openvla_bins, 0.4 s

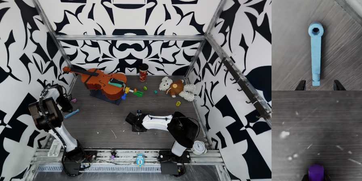R 22 280 899, -3 38 93, 100 1 3, 15. L -514 150 933, -2 60 80, -60 -64 48, 33. Camera 897, 1 -61 -79

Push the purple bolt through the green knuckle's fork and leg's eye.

127 129 130 128 128 128 0 128 128 128 128 128 128 95
